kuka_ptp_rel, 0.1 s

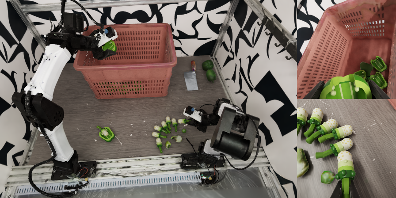R joints -28 75 28 -46 -44 -98, 190 -276 52, 30 62 -72, 92 -39 5, 11. L joints -14 109 121 -50 29 58, 458 91 355, 51 -66 -55, -84 -25 -49, 66. Camera -186 -45 841, 57 -3 -82, -7 -100 -2

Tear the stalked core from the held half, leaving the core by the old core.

R: PTP_REL {A1 -0.05, A2 0.82, A3 -0.34, A4 1.01, A5 -0.08, A6 -0.29}
R: GRIP(0.0)
L: PTP_REL {A1 0.20, A2 0.80, A3 0.35, A4 0.46, A5 0.18, A6 -0.27}
L: GRIP(63.2)
